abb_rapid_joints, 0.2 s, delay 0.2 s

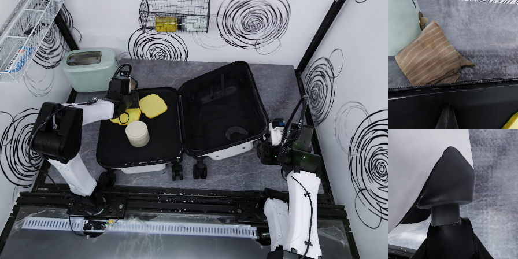R joints -12 38 38 -59 -17 -12, 185 -298 158, 55 17 -82, 11 -98 -13, 43. L joints -12 101 54 3 -12 -10, 452 247 93, 74 5 -67, 7 -100 0, 0. Camera -176 -43 894, 51 0 -86, 3 -100 2
T_ROB_R: MoveAbsJ [-12.5,38.3,38.2,-58.7,-17.1,-12.2], vmax, fine, tool0;
T_ROB_R: g_MoveTo 43.2;
T_ROB_L: MoveAbsJ [-11.9,100.9,54.2,3.5,-11.9,-10.4], vmax, fine, tool0;
T_ROB_L: g_MoveTo 0.0;

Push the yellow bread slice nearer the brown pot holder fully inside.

T_ROB_R: MoveAbsJ [-17.1,39.5,39.2,-53.4,-25.3,-15.4], vmax, fine, tool0;
T_ROB_R: g_MoveTo 36.1;
T_ROB_L: MoveAbsJ [-13.1,102.2,55.1,4.3,-12.7,-10.9], vmax, fine, tool0;
T_ROB_L: g_MoveTo 0.4;
